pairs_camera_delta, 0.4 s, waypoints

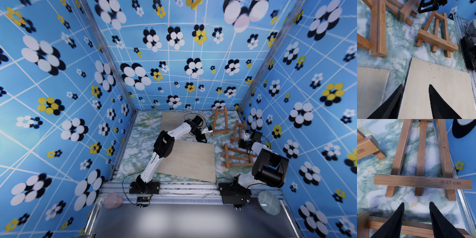R 526 208 912, 15 16 97, 96 20 -18, 49. L 218 169 910, 68 60 42, 2 56 -83, 49. Camera 905, -3 -64 -77

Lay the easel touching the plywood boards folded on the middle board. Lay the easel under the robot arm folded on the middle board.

R: position x=+12 y=-12 z=+3 rotation rx=+3.6 ry=+3.1 rz=+1.4 grip=-1 | L: position x=+97 y=+74 z=-24 rotation rx=+12.9 ry=+5.1 rz=+7.8 grip=-1
